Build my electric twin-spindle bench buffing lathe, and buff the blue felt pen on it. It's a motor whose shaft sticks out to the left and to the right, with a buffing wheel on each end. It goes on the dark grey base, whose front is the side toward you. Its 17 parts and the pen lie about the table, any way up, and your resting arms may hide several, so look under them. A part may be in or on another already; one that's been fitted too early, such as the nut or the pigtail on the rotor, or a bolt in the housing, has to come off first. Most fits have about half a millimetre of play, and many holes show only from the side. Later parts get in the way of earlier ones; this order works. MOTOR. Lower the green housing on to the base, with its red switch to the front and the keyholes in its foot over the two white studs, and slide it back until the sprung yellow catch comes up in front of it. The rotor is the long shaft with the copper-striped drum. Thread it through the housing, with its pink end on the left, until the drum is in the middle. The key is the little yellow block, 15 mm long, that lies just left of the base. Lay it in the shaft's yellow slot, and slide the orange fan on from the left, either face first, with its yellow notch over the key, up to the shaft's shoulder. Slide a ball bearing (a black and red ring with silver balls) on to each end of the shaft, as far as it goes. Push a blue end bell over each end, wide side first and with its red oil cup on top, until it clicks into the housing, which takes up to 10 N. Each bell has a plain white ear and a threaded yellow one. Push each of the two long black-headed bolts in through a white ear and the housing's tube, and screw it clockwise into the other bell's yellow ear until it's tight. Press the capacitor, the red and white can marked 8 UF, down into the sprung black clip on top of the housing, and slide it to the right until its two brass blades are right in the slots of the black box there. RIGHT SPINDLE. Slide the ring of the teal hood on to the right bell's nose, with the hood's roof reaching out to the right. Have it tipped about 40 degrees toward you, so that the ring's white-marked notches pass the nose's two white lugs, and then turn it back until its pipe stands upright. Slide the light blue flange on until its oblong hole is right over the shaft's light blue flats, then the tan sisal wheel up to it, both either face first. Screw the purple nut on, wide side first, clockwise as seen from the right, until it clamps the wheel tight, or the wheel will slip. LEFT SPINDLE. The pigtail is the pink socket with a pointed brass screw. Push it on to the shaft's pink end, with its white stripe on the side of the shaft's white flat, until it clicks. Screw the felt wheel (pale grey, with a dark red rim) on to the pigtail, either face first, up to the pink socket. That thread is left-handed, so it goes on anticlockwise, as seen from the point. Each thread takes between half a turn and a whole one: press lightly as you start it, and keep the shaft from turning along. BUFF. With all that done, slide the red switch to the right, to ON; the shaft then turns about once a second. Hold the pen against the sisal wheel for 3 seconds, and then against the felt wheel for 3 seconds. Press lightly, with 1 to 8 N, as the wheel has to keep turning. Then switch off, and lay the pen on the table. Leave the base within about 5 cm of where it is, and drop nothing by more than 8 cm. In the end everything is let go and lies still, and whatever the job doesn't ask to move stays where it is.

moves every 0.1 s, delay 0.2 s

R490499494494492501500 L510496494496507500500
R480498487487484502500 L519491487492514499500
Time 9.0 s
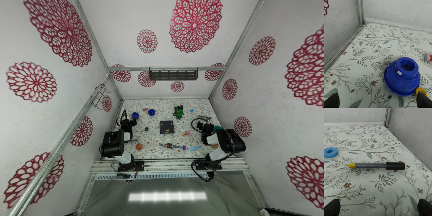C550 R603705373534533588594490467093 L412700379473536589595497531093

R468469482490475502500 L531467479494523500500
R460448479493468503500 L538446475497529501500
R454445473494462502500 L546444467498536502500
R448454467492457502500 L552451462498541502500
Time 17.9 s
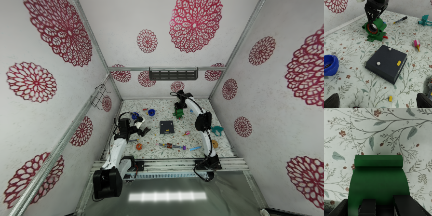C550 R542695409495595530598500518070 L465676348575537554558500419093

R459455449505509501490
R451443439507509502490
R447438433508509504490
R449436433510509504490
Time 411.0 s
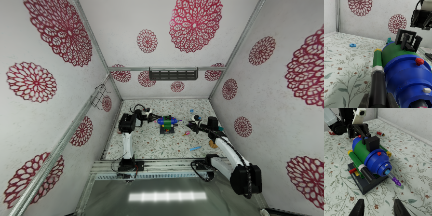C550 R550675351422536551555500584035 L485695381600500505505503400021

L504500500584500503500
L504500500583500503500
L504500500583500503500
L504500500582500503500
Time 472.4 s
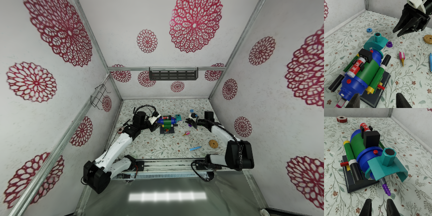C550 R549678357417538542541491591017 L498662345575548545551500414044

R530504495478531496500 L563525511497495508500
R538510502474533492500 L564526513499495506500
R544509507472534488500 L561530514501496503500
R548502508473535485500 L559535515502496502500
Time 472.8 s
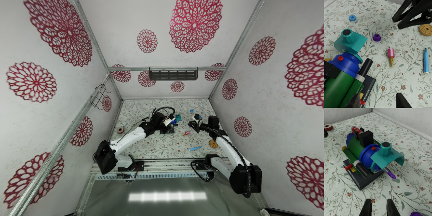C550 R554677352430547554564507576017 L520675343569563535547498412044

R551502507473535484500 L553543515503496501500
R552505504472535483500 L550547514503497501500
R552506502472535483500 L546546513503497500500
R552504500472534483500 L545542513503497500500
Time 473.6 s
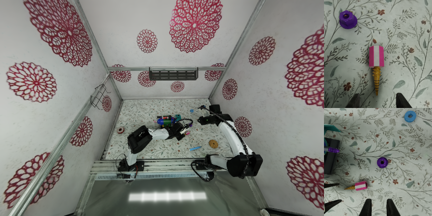C550 R578675359483588545598510519017 L546711342561574528544497410044

R523498497490513491500 L509492511505497497500
R516498496495508493500 L508493510504497497500
R511498495498504495500 L506494510504497498500
R508497498500502496500 L506494510503497498500
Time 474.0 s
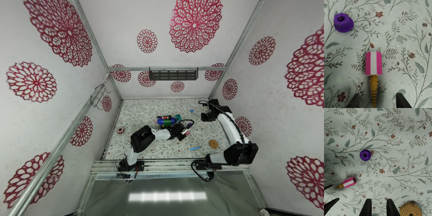C550 R584675360495594534600504504017 L548712343563572529544497410044

R507496500501502496500 L505496508503497499500
R507496501501501496500 L503498505
R506495501502501497500 L501501502
R504496501 L500502500
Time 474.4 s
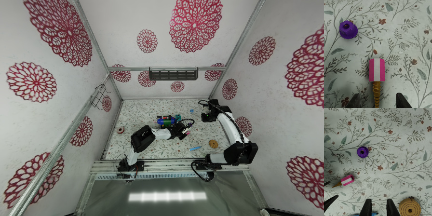C550 R585675359497595533600502503017 L550710346563570533547499412044

R502497501
R501497501
R500497501
R500497501
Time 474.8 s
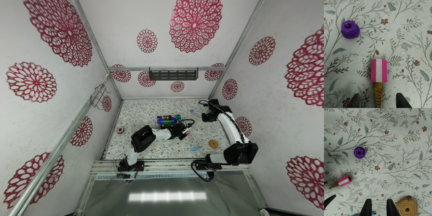C550 R586675359499594533600500502017 L549710346562571533547500412044

R500498501
R500498500
R499498501
hold
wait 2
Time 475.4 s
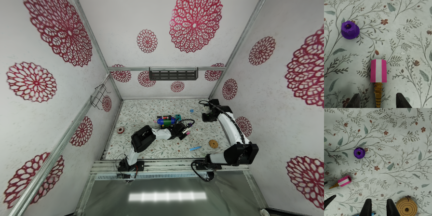C550 R586674359499594534600500502017 L550710346563571533547500412044

L507507503
L515513507501501500500
L519520509
L519523509
L514518507
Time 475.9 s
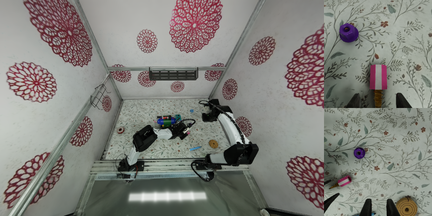C550 R586674359499594534600500502017 L553713348563571533547500412044

L512510507
L507503504
L505499503
L502498501
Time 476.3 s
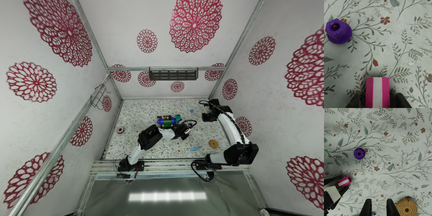C550 R586674359499594534600500502017 L557719349562571533547500412044

hold
hold
hold
L500500501501500500460
L500501501501500500460
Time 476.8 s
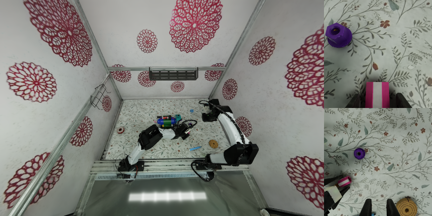C550 R586674359499594534600500502017 L558719350563570533547500412044

L500501500500500501476
L500501500500500501476
L500501500500500501475
hold
hold
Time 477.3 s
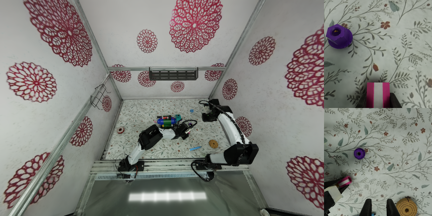C550 R586674359499594534600500502017 L558718350563570533547500412026

hold
hold
L498501499
L498502499
L498502499
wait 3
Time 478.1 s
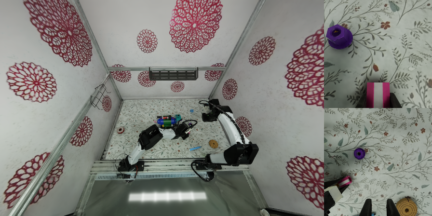C550 R586674359499594534600500502017 L558719350563570533547500412026

L499487499502503501490
L500474497505507502490
L505460491511514503490
L509447484516520502490
L517432477522527499490
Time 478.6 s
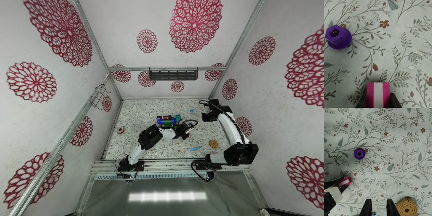C550 R586674359499594534600500502017 L557718349561572533542505410026

L522424472525532497490
L524423470527535497490
L522426469527536498490
L520428469528537498490
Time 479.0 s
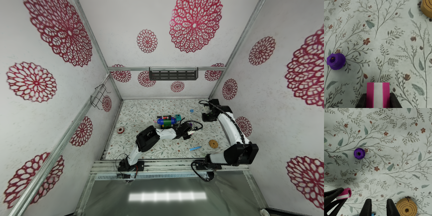C550 R586674359499594534600500502017 L563703342568567529516525405026

L518429469528537498490
L512425471529536497490
L507422472530535496490
L497418476531533495490
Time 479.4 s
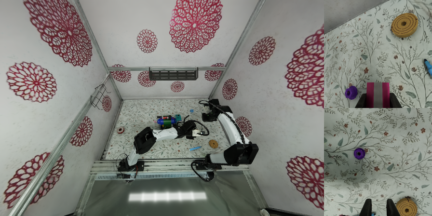C550 R586674359499594534600500502017 L570687335576562521483549415026

L491415480531532493490
L482417486530529493490
L477419491528526492490
L464426508524519493490
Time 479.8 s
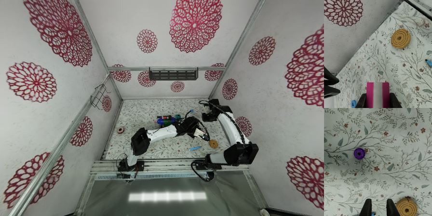C550 R586674359499594534600500502017 L571667330583555513462572442026

L455432520520513493490
L445445532513506495490
L440456537508501496490
L436471540501496497490
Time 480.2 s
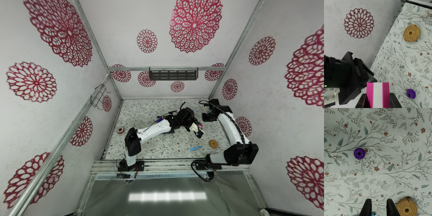C550 R586674359499594534600500502017 L560650338586549514459583463026

L434482540496492497490
L433498537490489498490
L433510535486488499490
L434519531483486499490
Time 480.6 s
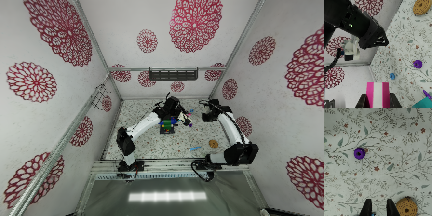C550 R586674359499594534600500502017 L539644357584548526465584459026

L434522528480485498490
L433526522479484497490
L433527518478484496490
L434531511477485495490
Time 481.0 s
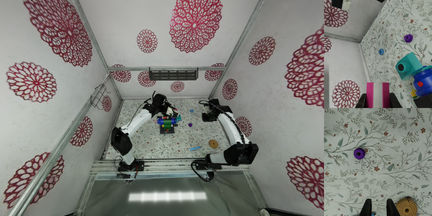C550 R586674359499594534600500502017 L516654372576555534473575439026

L436534506476485495490
L438538497476486494490
L440541491475488494490
L443545482475490493490
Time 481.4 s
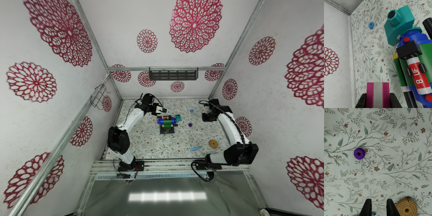C550 R586674359499594534600500502017 L492668379568563537488559420026

L446547476475492492490
L456549469476495492490
L464548466477497491490
L480539469481499491490
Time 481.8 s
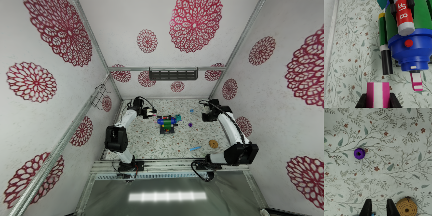C550 R586674359499594534600500502017 L471684377564570532503540408026

L490532473483499491490
L508519477488502492490
L521510480491504492490
L520505483493503493490
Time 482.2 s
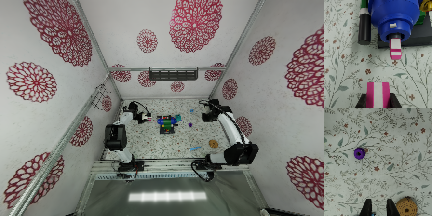C550 R586674359499594534600500502017 L464695372565572525508527404026

L516503486494502493490
L509502488494501493490
L507501489495500493490
L506501489495500493490
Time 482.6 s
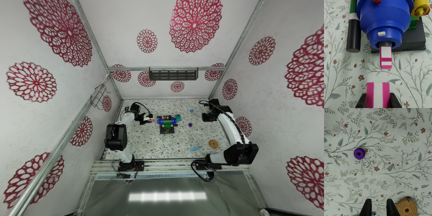C550 R586674359499594534600500502017 L468695370566572522505525403026

L506502489495500494490
L505500491496501495490
L504498495498501496490
L502497497499500497490
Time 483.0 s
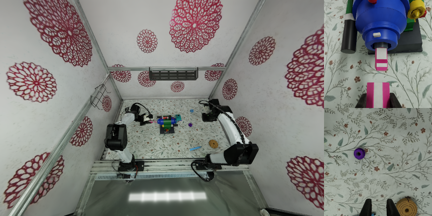C550 R586674359499594534600500502017 L469696368568571520506522403026

L501499497
hold
hold
L499498501
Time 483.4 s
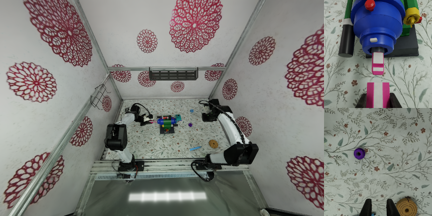C550 R586674359499594534600500502017 L470696367570569519506520402026

L499498501
L499498501
L499498501
L499498501
L499498501
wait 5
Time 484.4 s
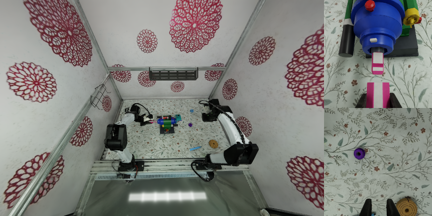C550 R586674359499594534600500502017 L470696367570569519507521402026

L499500503504500501490
L499499505509500501490
L500500502510501501490
L502501500510501501490
L502502502508501501490
L502502503506501502490
L501502504504501502490
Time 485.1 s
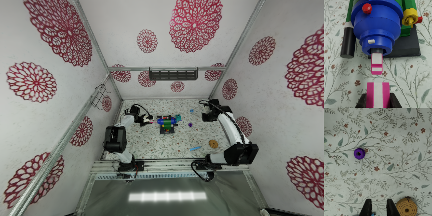C550 R586674359499594534600500502017 L470695367570567525507528404026

L501502503503501502490
L501503502
L501503502
L500503501
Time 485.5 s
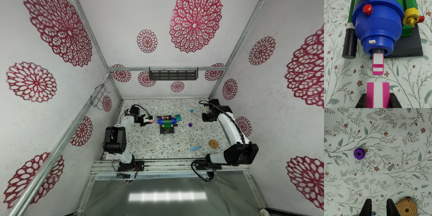C550 R586674359499594534600500502017 L470695367570566526507530405026

L500503500
L500503500
hold
hold
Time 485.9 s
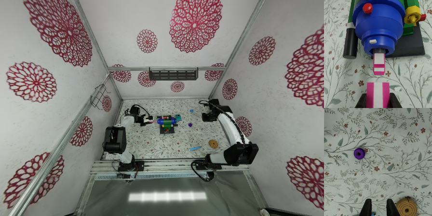C550 R586674359499594534600500502017 L470696368570567527506532405026

hold
hold
L504500500499499499490
L508500500
L511499500
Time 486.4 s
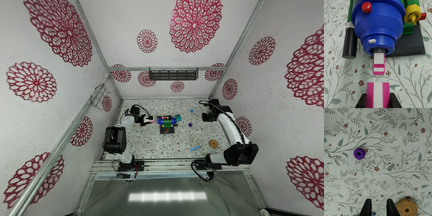C550 R586674359499594534600500502017 L470696368569567527505532406026

L512499500499500499490
L507498501
L503499501
hold
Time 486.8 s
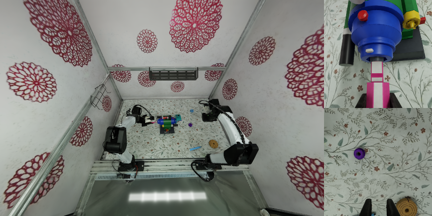C550 R586674359499594534600500502017 L473696368570567526504533406026

hold
hold
hold
hold
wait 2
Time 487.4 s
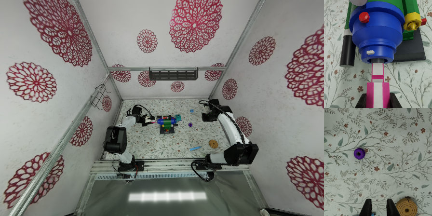C550 R586674359499594534600500502017 L473696368570567526505532405026

L504500501499499500490
L507500502
L510500502
L510501503
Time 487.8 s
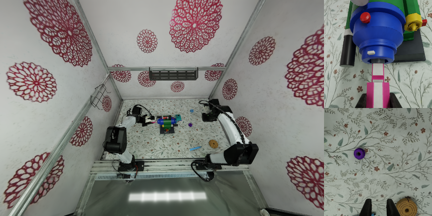C550 R586674359499594534600500502017 L474696368570567526506531405026

L510501503
L510501503
L512501502
L514501501
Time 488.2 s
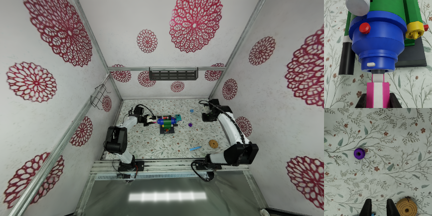C550 R586674359499594534600500502017 L477696368569567526506531405026

L510501501
L505501501
L505501501
L505501501
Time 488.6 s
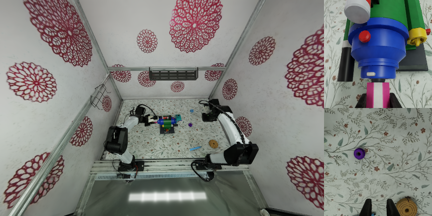C550 R586674359499594534600500502017 L479696368569568527507531405026

L505501501
L505501501
L505501501
L505501501
L505501501
L505501501
L505501501
L505501501
L505501501
R500506515501499500540 L501500501501501500490
R499512530503497500540 L497500501500499500490
R497524551503496500522 L498500501
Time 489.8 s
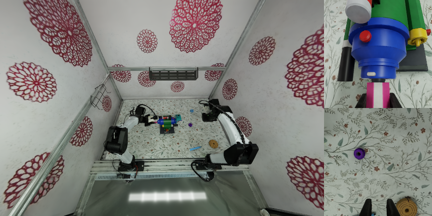C550 R586674360499594534600500502036 L479696368569568527507530405026

R495532565503494500500 L498500501
R495536575503494500500 L498500501
R495537579504493500500 L498500501
R496537580505494501500 L498500501
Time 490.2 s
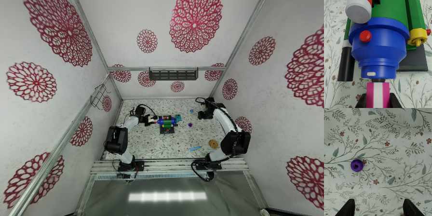C550 R586686376499595530600499505058 L479696368569568527507530405026

R497536579505494501500 L498500501
R497534575504494502500 L498500501
R496534571503494502500
R496526557503495502500
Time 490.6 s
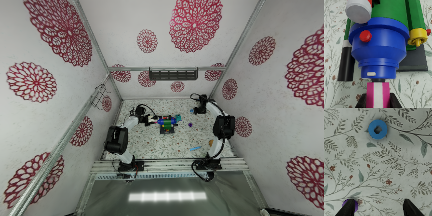C550 R586700401498595531600499510058 L479696368569568527507530405026

R496520543503496501500
R497510522502497501500
R497502509
R497500502
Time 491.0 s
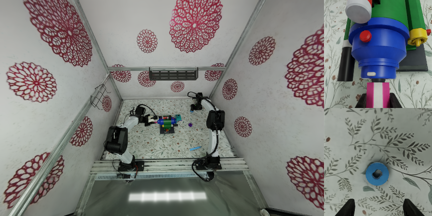C550 R585709417497594533599499513058 L479696368569568527507530405026

R497499501
R497499501
R497499501
R498499501
R498499501
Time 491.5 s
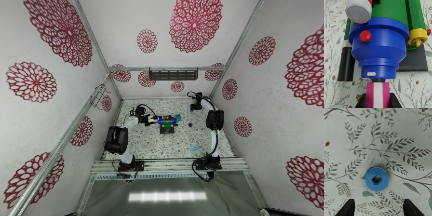C550 R585709417496594533599499514058 L479696368569568527507530405026

hold
hold
hold
hold
